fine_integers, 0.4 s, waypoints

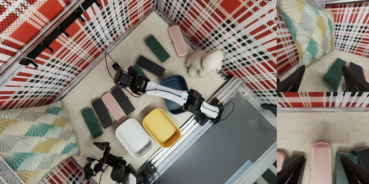R 562 -63 78, 57 1 -82, 1 -100 0, 88. L 357 356 157, 93 38 -2, 38 -92 7, 88. Camera 400 -42 882, 2 -2 -100, -69 -72 0
56217,-6269,7789,-29910,-134,-9355,8760,35720,35624,15705,-20472,-4779,-20331,8760

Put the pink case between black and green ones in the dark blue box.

56079,-5815,1783,-30001,-56,-9420,8760,35720,35624,15705,-20472,-4779,-20331,8760
